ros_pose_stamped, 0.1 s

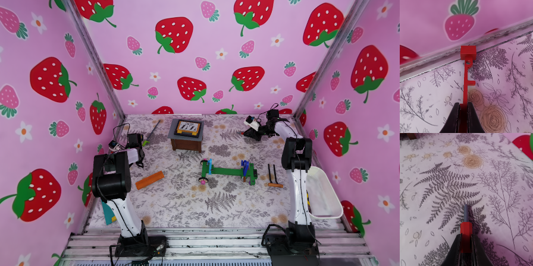R 582 -218 18, 31 71 -63, 91 -41 -1, 14. L 399 471 42, 29 66 -69, 91 -41 -1, 9. Camera -122 61 885, 64 0 -77, -1 -100 -1
right_pose: {position: {x: 0.5824, y: -0.2180, z: 0.0184}, orientation: {x: -0.757, y: -0.490, z: -0.361, w: 0.238}}
right_gripper: {position: 0.0135}
left_pose: {position: {x: 0.3986, y: 0.4712, z: 0.0416}, orientation: {x: -0.772, y: -0.498, z: -0.330, w: 0.217}}
left_gripper: {position: 0.0086}

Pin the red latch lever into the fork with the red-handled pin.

right_pose: {position: {x: 0.5794, y: -0.2218, z: 0.0410}, orientation: {x: -0.754, y: -0.492, z: -0.367, w: 0.234}}
right_gripper: {position: 0.0000}
left_pose: {position: {x: 0.3972, y: 0.4424, z: 0.0936}, orientation: {x: -0.762, y: -0.483, z: -0.380, w: 0.204}}
left_gripper: {position: 0.0000}
